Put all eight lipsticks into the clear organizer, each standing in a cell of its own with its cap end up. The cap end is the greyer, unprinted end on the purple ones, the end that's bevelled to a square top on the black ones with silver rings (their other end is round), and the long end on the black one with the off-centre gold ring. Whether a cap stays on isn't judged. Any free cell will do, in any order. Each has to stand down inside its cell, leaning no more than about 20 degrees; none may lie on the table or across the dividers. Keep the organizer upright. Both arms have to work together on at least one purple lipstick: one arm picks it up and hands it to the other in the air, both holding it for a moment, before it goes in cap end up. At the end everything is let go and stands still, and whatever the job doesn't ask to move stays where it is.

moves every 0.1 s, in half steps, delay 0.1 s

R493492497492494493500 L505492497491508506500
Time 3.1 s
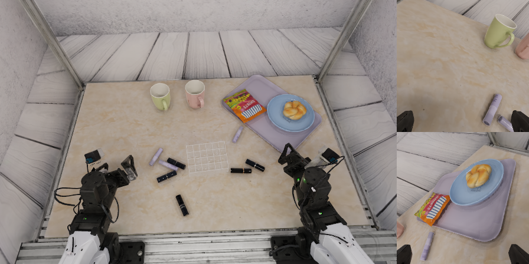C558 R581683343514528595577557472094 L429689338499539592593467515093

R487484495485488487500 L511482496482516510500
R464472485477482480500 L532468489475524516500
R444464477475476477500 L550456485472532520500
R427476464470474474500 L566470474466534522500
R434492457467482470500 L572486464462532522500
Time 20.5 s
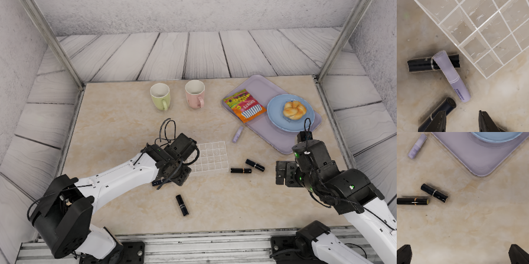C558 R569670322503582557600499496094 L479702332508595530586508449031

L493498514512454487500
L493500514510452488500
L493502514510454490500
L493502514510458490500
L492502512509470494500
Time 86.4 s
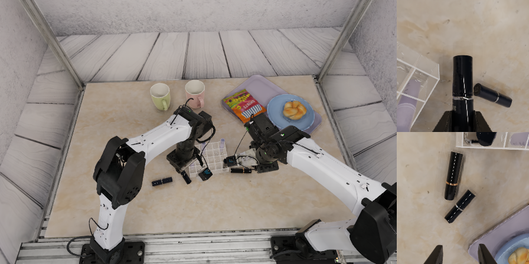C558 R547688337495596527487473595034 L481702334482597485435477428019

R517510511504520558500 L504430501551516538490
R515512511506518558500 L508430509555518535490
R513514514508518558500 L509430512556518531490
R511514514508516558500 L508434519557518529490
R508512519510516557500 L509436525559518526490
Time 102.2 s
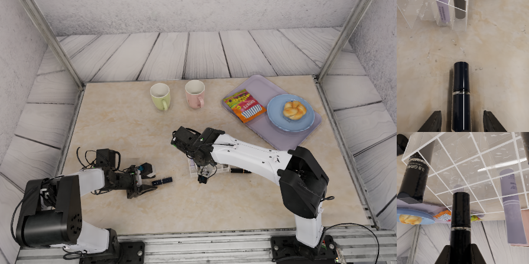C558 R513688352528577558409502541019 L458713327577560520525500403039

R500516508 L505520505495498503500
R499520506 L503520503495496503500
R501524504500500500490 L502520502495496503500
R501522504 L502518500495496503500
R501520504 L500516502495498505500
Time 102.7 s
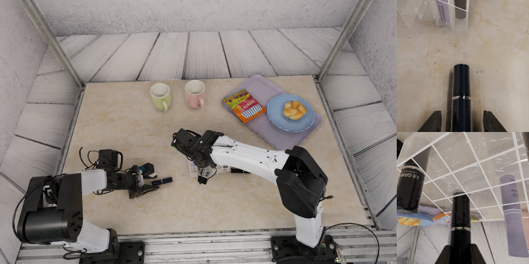C558 R513691352528576559409502541019 L459714327577560520525500403039

R499522504 L500516500495498505500
R499524504 L500516500495498505500
R501524504 L500516500495498505500
R501518506 L500514500495498503500
R501512506 L498510500
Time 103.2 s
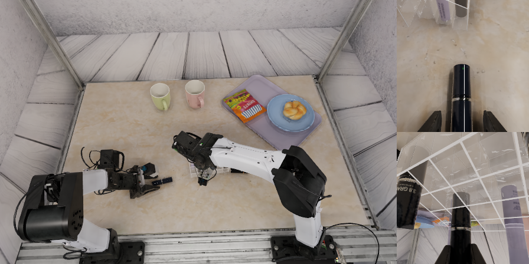C558 R514694352528576559409502541019 L459715327577561520526499403039

R499508504 L498506500
R499506504
R499506504
R499506504
R498504502
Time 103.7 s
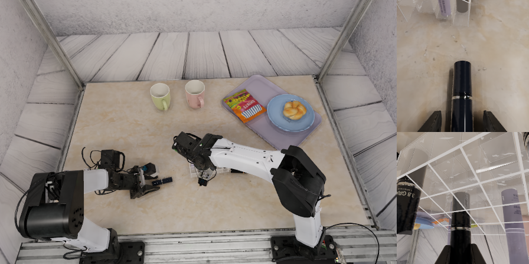C558 R514695352528576558409502541019 L459716328576562520527498404039

hold
hold
hold
R500500502498502502515 L500498500500500500473
R500500500498500500515 L500498500500500500473
R500500500498500500511 L500498500500500500485
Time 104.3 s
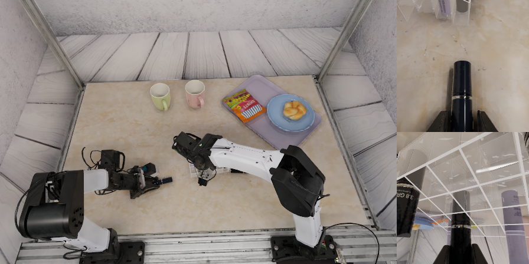C558 R514695352528576558409503541027 L459716327576562520527498404024

L500498500500500500493
L500500498500500500493
L500498500502500500493
hold
hold
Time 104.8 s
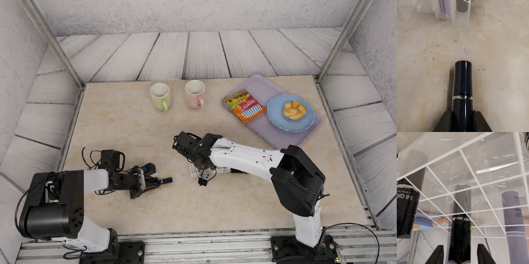C558 R514695352528577558409503541033 L459716327576562520527498404020

R498478500 L500478500
R498458500 L500456500
R498436500 L502444502506508509490
R502420500 L503442505512516520490
R509436494497508505500 L509444506516524529490
R516454490492516510500 L513446501518528537490
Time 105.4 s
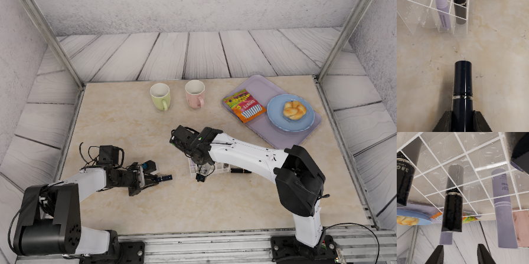C558 R511688354527577558409501541033 L460709328574564520523504403020

R532472485489524515500 L518444500517528541490
R539478483486530519500 L521442504520528545490
R547480480486532521500 L526442505520528545490
R550474475487534525500 L528444508520526545490
R557470471488534529500 L533444509522526546490
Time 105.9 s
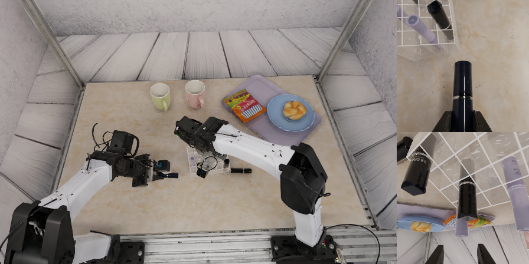C558 R517686353529583548415500553033 L467697328561578514499518402020

R567470467488534531500 L535444513524526546490
R578478463488534529500 L538446516524526546490
R580484463487534527500 L539452520524524546490
R580490463487534527500 L541462522523524548490
R580492463485534528500 L543466521524524548490
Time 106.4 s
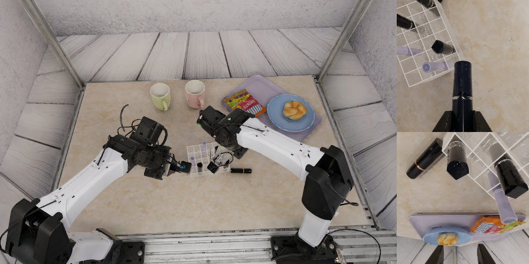C558 R531683349525590535429493570033 L478686330543589516473529408020

R582494462488534529500 L546470523524524548490
R580494463488532529500 L546474525526524546490
R551492469492522522500 L525484521520514535490
R547494472493520524500 L523488522522516534490
R553498470491522524500 L529488522522518536490
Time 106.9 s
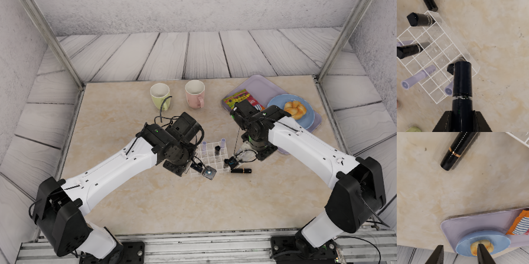C558 R548683345519595523445491583033 L489682332523595521450530418020

R545500472492518520500 L529486522520516528490
R550494475494520520500 L538490523521520530490
R551496471492518522500 L534494524524522534490
R562500464489522525500 L545496527527526539490
R570500465487526527500 L552502524527530541490
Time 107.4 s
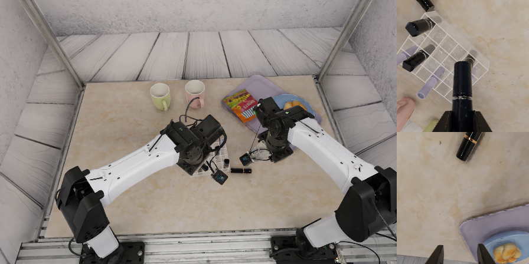C558 R560684342512598514461491591033 L497682334509595528435527429020

R556498466487524527500 L542508524528528543490
R544500466487520527500 L530506526527526541490
R524500470490512522500 L517502523524520534490
R516498470490512521500 L513500522523520532490
R513496473492512520500 L512498520523520530490
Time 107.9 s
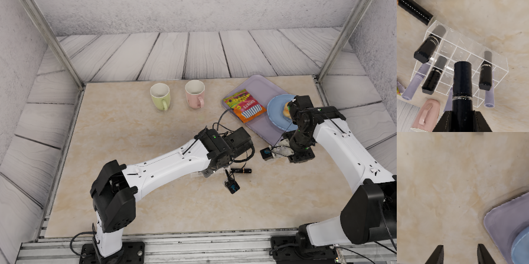C558 R573685339501600506479494598033 L507685336495592539419519445020

R513496473492514520500 L514500519522520528490
R507496476493510516500 L512498518517516523490
R499496478493508516500 L508500519517514523490
R497496478493510516500 L508498519517516523490
R502498479492514518500 L508502517520518526490
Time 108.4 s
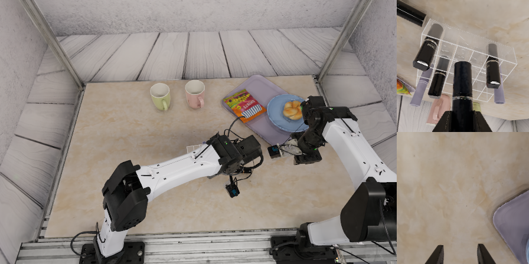C558 R577685337494600503487497599033 L509687337487587547411512455020

R500498482491514516500 L509502514517516523490
R497498484491512516500 L507500515517516523490
R491498486491512516500 L505500515519516523490
R489496488493510514500 L505498515516512517490
R488494490496508509500 L503498514513508514490
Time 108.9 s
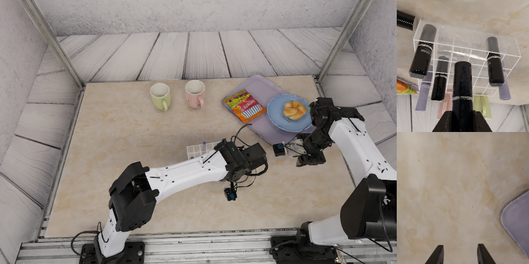C558 R579686336487599499495500600033 L510688338482582554407504464020

R488492492497506507500 L501500512510504510490
R491492494497506507500 L499500513508504509490
R491492494497504507500 L500500510508502507490
R491492494497504507500 L500502508506502507490
R492494493499504504500 L499502506506502507490
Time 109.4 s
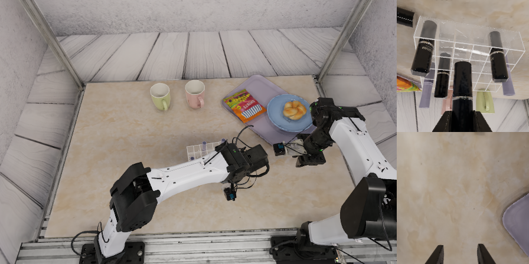C558 R579686335485599498496501600033 L511688339482580557406502466020

R495496495 L501500504
R497496497 L500496502
L502496502
L502496502
hold
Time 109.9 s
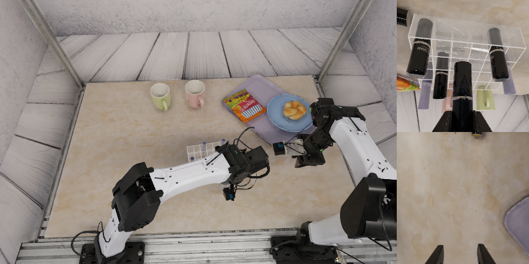C558 R578685335483599497498502600033 L510689339479578559406500467020

hold
hold
hold
hold
hold
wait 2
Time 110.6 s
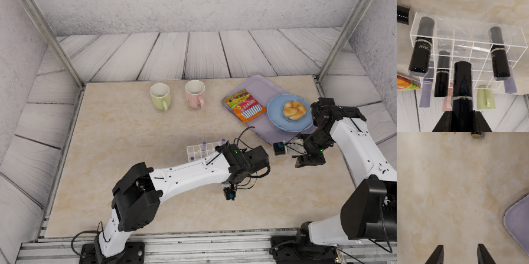C558 R578685335483599498498502600033 L511688340480578559406500467020

hold
L500508498
L498516498
L497524497
L497532497
L495534497
L496530499
L496526499
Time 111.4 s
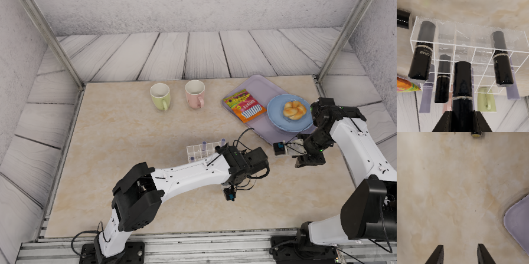C558 R578685335483599498498502600033 L511691340481578559406501467020

L494524499
L492522502500500502490
L491520504
L490520508503498503490
L490516510505498503490
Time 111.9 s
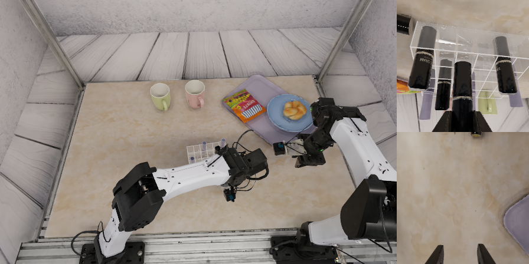C558 R578685335483599498498502600033 L511693340481578560405502468020

L488518509503498505490
L487522507501498506490
L487524505
L486526503
L487532499
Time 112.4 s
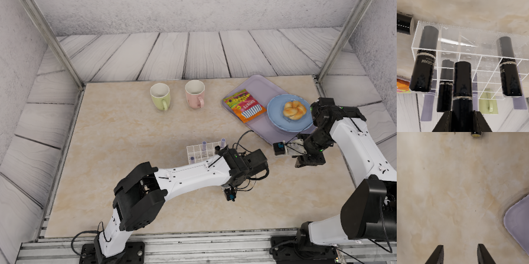C558 R578685335483599498498502600033 L512693341481577561405503468020

L489538494
L488540492495500503490
L486546493493498504490
L486550493490498502490
L486556491488498502490
